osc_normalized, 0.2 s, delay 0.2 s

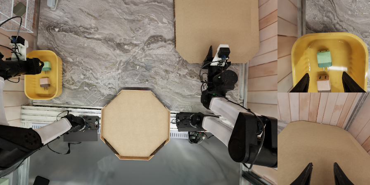R 341 -367 115, 97 -18 -18, -14 -96 23, 40. L 296 466 106, 33 8 -94, -2 -100 -9, 57. Camera 139 -13 739, 2 0 -100, -3 -100 0

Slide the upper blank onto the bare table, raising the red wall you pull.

[-0.050, -0.020, -0.012, -0.177, 0.079, 0.114, 0.15, 0.000, 0.000, 0.000, 0.000, 0.000, 0.000, -0.25]
